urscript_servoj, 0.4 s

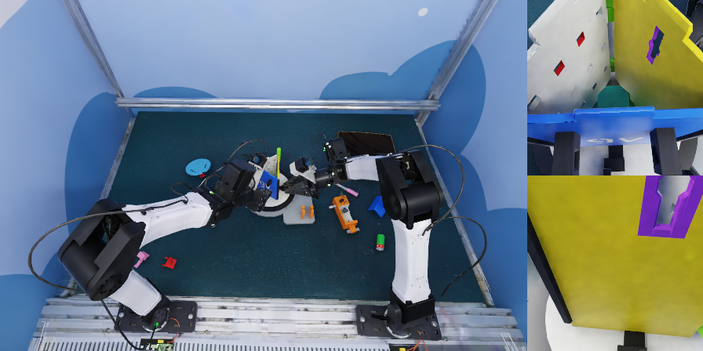R joints 18 126 74 -14 -64 -65, 376 -38 54, -8 92 -39, 100 9 2, 19. L joints -39 90 48 0 -4 -5, 338 55 113, 63 -40 -67, -53 -85 1, 67. Camera -123 27 847, 57 2 -82, 2 -100 0
servoj([0.3158, 2.2040, 1.2992, -0.2461, -1.1239, -1.1309]) # right
rq_move(204) # right
servoj([-0.6733, 1.5711, 0.8316, 0.0021, -0.0763, -0.0788]) # left
rq_move(71) # left

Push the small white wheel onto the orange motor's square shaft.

servoj([0.2919, 2.1986, 1.3109, -0.3074, -1.0900, -1.1539]) # right
rq_move(189) # right
servoj([-0.6899, 1.3636, 0.8071, -0.1181, -0.0902, -0.0889]) # left
rq_move(69) # left
